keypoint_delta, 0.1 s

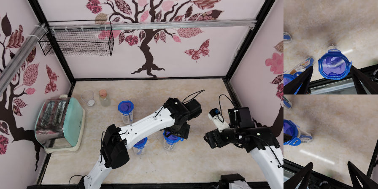R 310 694 331, -19 87 45, 93 0 37, 83. L 128 714 365, 4 97 23, 94 4 -34, 90. Camera 882, -2 77 64, 100 2 0

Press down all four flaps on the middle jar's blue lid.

R500500500504500502496500499 L504491500515493504506502507
